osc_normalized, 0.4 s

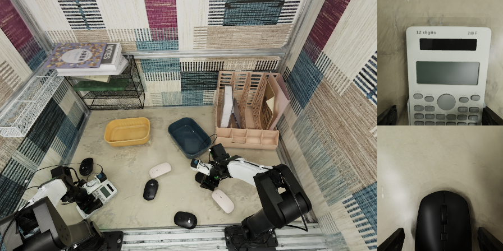R 248 -144 27, 16 42 -90, 93 -38 -1, 80. L 173 363 23, 18 -16 -97, -69 -72 -1, 93. Camera -115 -65 875, 63 -1 -78, -3 -100 -1

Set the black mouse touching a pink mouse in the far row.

[-0.002, -0.002, 0.008, 0.000, 0.000, 0.000, -0.72, -0.002, -0.002, 0.011, 0.000, 0.000, 0.000, -1.00]
